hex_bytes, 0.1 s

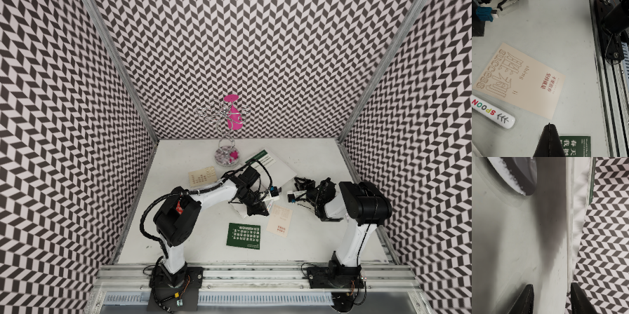R 299 850 518, -43 35 83, -13 -93 33, 32. L 116 786 326, 66 70 -28, -1 -36 -93, 0. Camera 881, -1 78 63, 100 1 0

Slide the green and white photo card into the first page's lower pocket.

8008008008017F7807A7B800800800800800800FFF
